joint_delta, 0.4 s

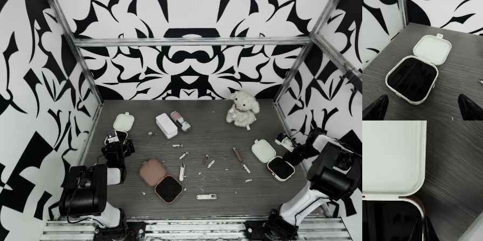R joints -35 105 67 -46 -16 -69, 310 -466 39, 24 16 -96, 57 -82 1, 2. L joints 6 90 22 45 -11 -8, 381 370 80, 88 25 -40, 30 -95 5, 90. Camera -122 67 885, 63 -1 -78, -1 -100 1

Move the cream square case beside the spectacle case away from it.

R494512490521470491498
